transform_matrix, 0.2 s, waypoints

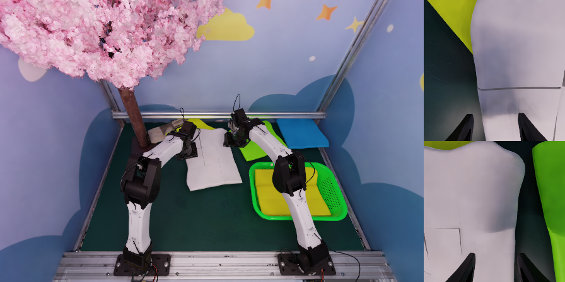R 518 -44 78, 30 32 -90, 17 -94 -28, 51. L 465 167 60, 37 -1 -93, 18 -98 9, 52. Camera -120 54 879, 64 -1 -77, 0 -100 1
right matrix: 0.938 0.168 0.304 0.518 0.064 -0.944 0.323 -0.044 0.342 -0.284 -0.896 0.078; gripper: 0.051
left matrix: 0.909 0.184 0.374 0.465 0.203 -0.979 -0.012 0.167 0.364 0.086 -0.928 0.060; gripper: 0.052

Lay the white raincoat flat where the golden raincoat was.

right matrix: 0.932 0.180 0.315 0.504 0.133 -0.977 0.165 -0.048 0.338 -0.112 -0.935 0.047; gripper: 0.052
left matrix: 0.901 0.182 0.395 0.460 0.206 -0.978 -0.017 0.170 0.383 0.097 -0.919 0.042
